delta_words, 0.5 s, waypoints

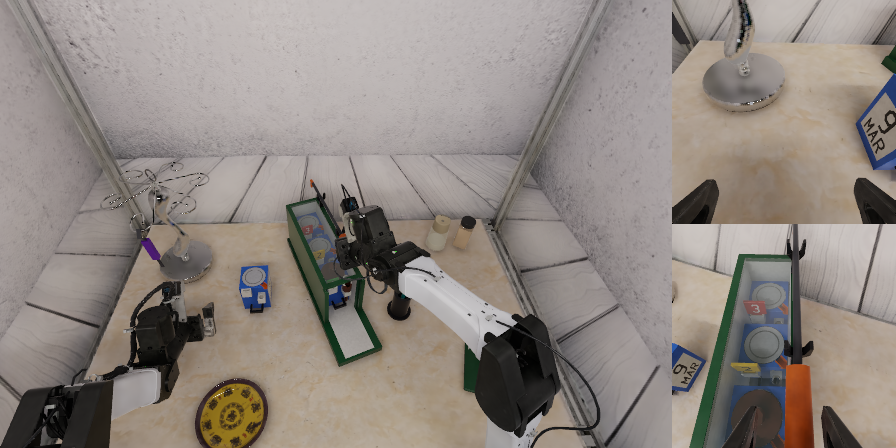R 41 650 561, -30 62 73, 92 1 38, 44. L -339 778 458, -6 44 90, 100 -2 8, 94. Camera 863, 1 72 69, 100 -2 0

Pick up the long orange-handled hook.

R right 3 down 20 away 3 tipnear 1 cw 1 tipright 1 open 1 L right 0
